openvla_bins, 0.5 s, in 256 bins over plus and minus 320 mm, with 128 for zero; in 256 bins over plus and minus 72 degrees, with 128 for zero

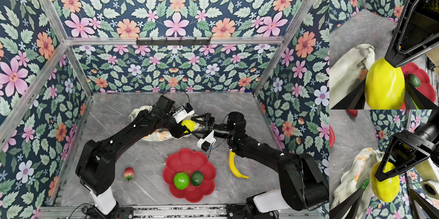R 136 78 807, -93 -16 33, -11 -74 -66, 94. L 96 84 813, 72 26 64, 38 62 -69, 63. Camera 882, 0 -63 -78

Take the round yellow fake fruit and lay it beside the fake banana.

120 127 131 127 128 128 255 128 128 128 128 128 128 155
